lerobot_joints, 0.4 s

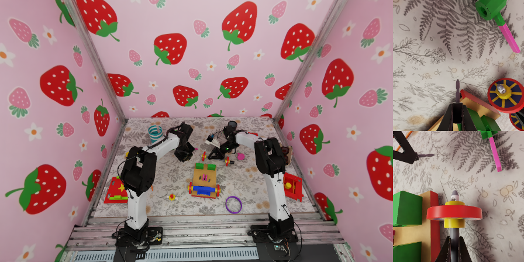R joints 19 133 97 -46 -50 -42, 396 -40 33, -15 76 -63, 85 -23 -47, 10. L joints -27 115 89 -51 9 -64, 369 90 70, 12 -24 -96, 58 -77 27, 10. Camera -132 66 863, 67 -2 -74, -2 -100 1
{"right_j1.pos": 18.6, "right_j2.pos": 133.5, "right_j3.pos": 97.1, "right_j4.pos": -45.9, "right_j5.pos": -49.9, "right_j6.pos": -42.4, "right_grip.pos": 10, "left_j1.pos": -27.2, "left_j2.pos": 114.6, "left_j3.pos": 88.9, "left_j4.pos": -51.3, "left_j5.pos": 8.9, "left_j6.pos": -64.0, "left_grip.pos": 10}

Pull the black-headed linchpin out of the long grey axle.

{"right_j1.pos": 18.6, "right_j2.pos": 133.9, "right_j3.pos": 96.9, "right_j4.pos": -45.8, "right_j5.pos": -49.2, "right_j6.pos": -42.2, "right_grip.pos": 0, "left_j1.pos": -29.4, "left_j2.pos": 106.0, "left_j3.pos": 71.8, "left_j4.pos": -33.6, "left_j5.pos": -6.7, "left_j6.pos": -49.7, "left_grip.pos": 0}
